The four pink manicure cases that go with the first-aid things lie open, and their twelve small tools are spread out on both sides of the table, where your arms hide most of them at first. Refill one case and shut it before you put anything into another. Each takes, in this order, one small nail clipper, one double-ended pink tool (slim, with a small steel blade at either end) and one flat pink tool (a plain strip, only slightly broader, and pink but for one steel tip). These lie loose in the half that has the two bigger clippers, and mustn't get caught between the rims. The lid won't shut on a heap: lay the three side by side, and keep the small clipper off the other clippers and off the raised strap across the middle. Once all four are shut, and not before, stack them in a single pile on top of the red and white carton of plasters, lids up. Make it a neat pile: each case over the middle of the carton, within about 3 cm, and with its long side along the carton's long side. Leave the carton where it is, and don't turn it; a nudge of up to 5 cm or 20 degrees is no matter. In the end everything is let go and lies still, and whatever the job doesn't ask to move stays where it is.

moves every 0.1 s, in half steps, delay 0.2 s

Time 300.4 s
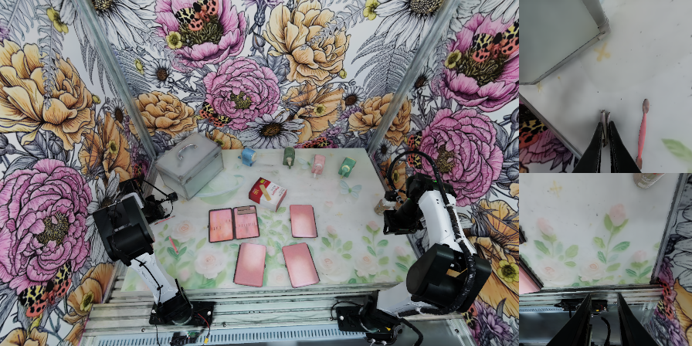C550 R616689338500600500600500497033 L400723379514588545550533420010

L498496501
L498496501
L497496499
L498496501
L498496501
L498496501
L498496501
L498496501
L498496501
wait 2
L499496503
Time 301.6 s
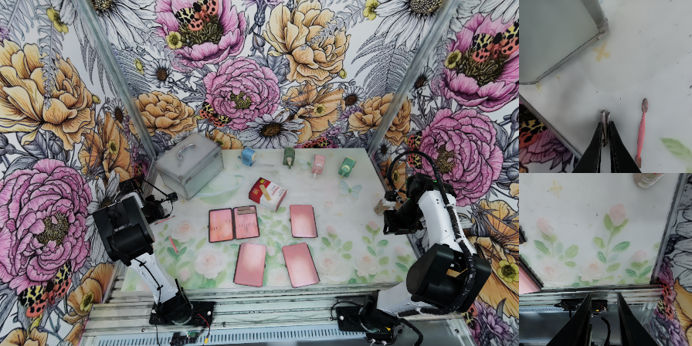C550 R616689338500600500600500497033 L400723378514589544550532420010

L499496503
L499496503
L499496503
L499496503
L499496503
L499498503
L499498503
L499498503
L499498503
hold
L501480502
L501464502
L502428499499490498500
L504396499497482497500
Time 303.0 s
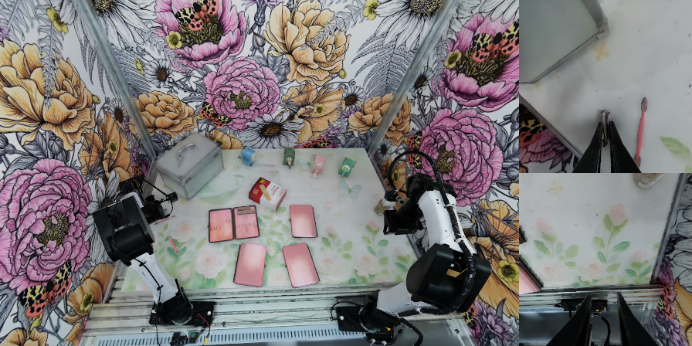C550 R616689338500600500600500497033 L400723378514589544550532420010

L555408482493466490500
L604438463486454483500
L657476446480454477500
L670496442479456475500
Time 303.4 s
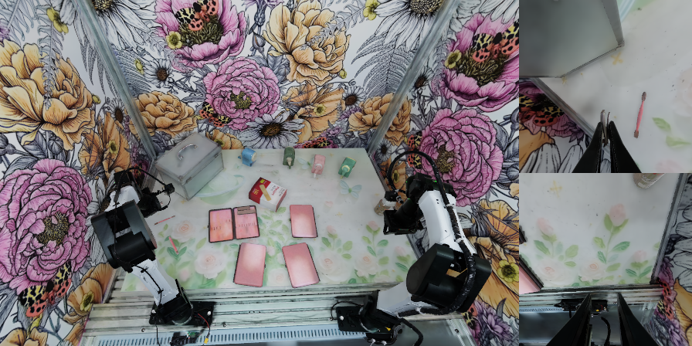C550 R616689338500600500600500497033 L399711379510589545555533424010

L663502450483456478500
L655500459488454481500
L655500465491454480500
L655504467491454480500
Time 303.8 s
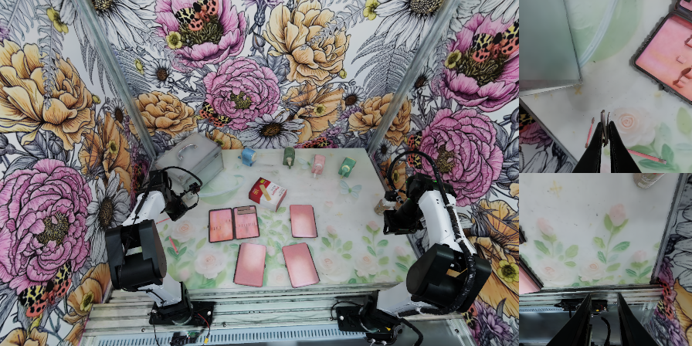C550 R616689338500600500600500497033 L430707371512591539569520430010

L658510469493458479500
L662516469493460479500
L667514478497472478500
L673510491503482476500
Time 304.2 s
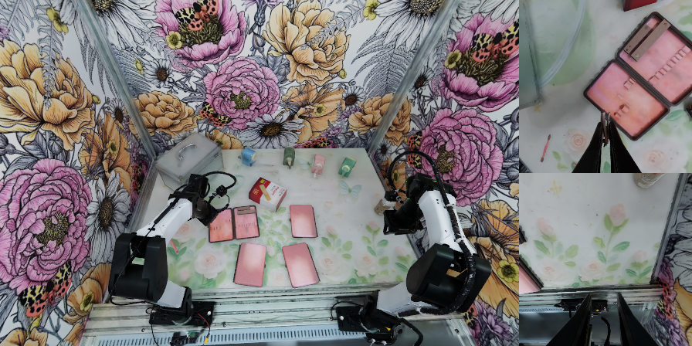C550 R616689338500600500600500497033 L459708364515592535577511438010

L630538492501490483500
L589560491497496490500
L534564489493494498500
L501566483489492504500
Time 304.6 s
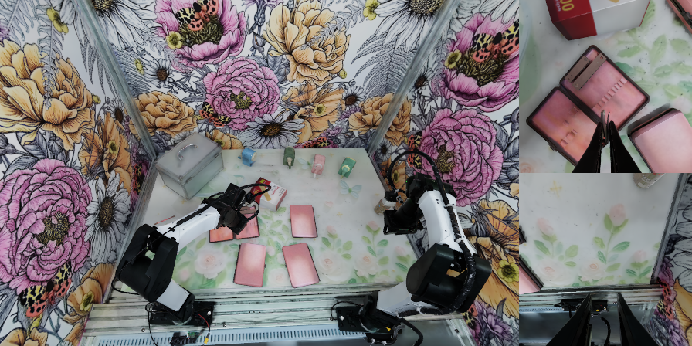C550 R616689338500600500600500497033 L484711359522592533578503437010

L492546488491494505500
L496528495497494503500
L500516500
L498514501
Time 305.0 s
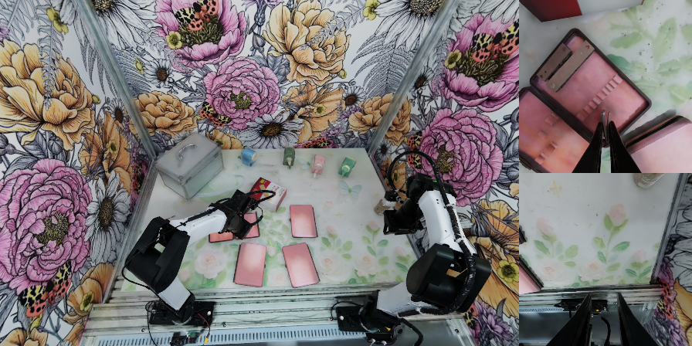C550 R616689338500600500600500497033 L487719356521594528579501438010

L497514499
L499514498
L499512498
L500508500
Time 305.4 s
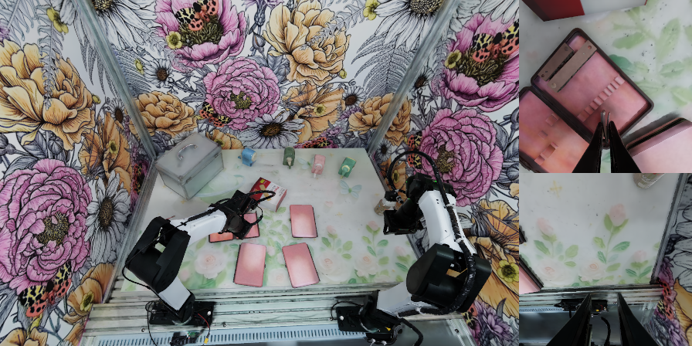C550 R616689338500600500600500497033 L487720356521593529580501440010

L500504500
hold
hold
hold
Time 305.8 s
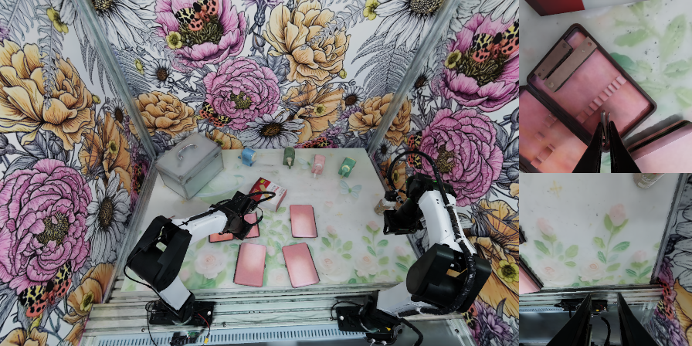C550 R616689338500600500600500497033 L487721356520593529580501440010

hold
L499502498500502500514
L499502498500502500508
L499488498
L500470500
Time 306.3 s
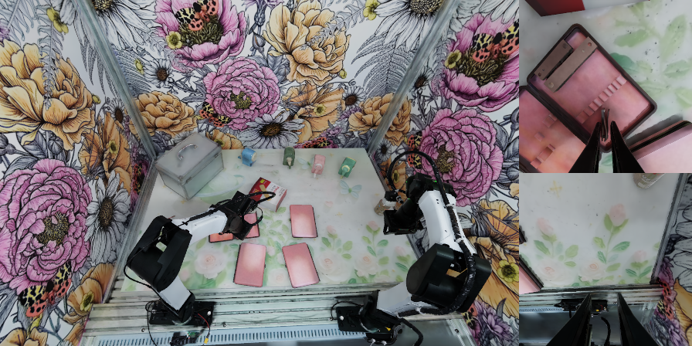C550 R616689338500600500600500497033 L487721356520593529580501440017

L470452491494516506500
L439430486489530512500
L393426488486544517500
L357436485483554520500
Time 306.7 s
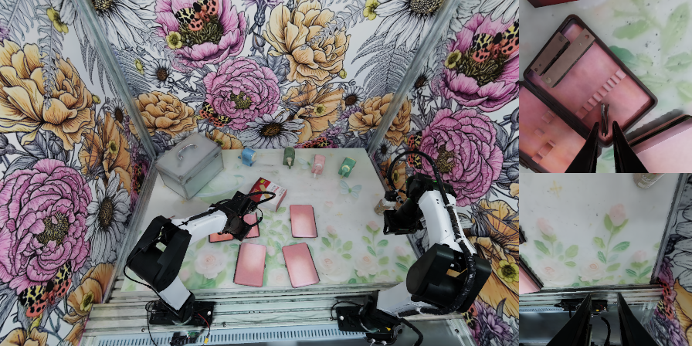C550 R616689338500600500600500497033 L486721355519595527579502439018

L342456491481552521505
L343468500483550520505
L348476511486546517506
L348488517486544517500
